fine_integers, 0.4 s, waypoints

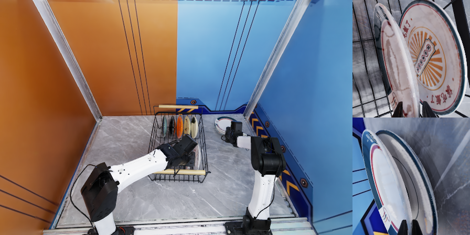R 542 -365 46, 75 -16 -64, -62 13 -77, 4. L 286 -58 157, 39 -40 -83, -28 -91 31, 22. Camera -99 34 852, 70 -4 -71, -4 -100 1
54232,-36492,4569,-15419,18953,-8972,359,28611,-5771,15688,26774,-2954,6344,2190

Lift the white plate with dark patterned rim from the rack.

54027,-36290,4061,-15453,18875,-8868,1859,29122,-4372,16721,25184,-2276,6315,16
